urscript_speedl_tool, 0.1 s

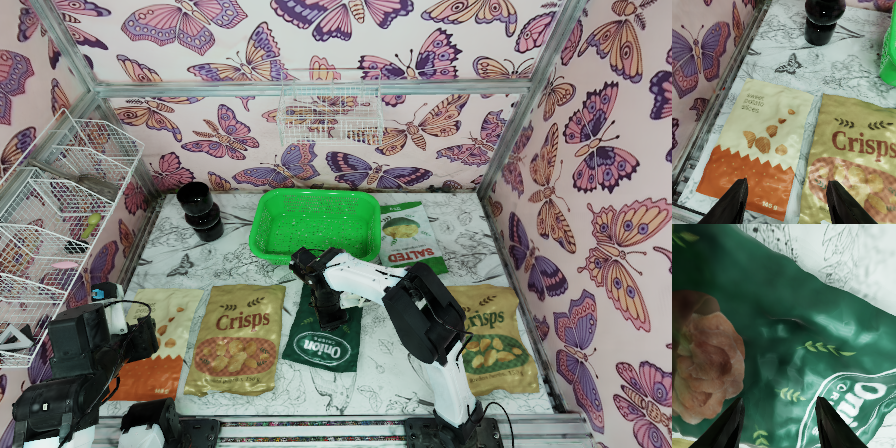R -20 854 372, 1 100 -2, 31 -2 -95, 54. L -401 665 270, -19 70 69, 96 0 27, 55. Camera 895, 0 78 63, 100 0 0

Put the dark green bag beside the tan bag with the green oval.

speedl(in_tool([-0.001, -0.003, 0.021, 0.00, 0.00, 0.00]), a=5) # right
rq_move(109) # right
speedl(in_tool([0.000, 0.000, 0.000, 0.00, 0.00, 0.00]), a=5) # left
rq_move(107) # left
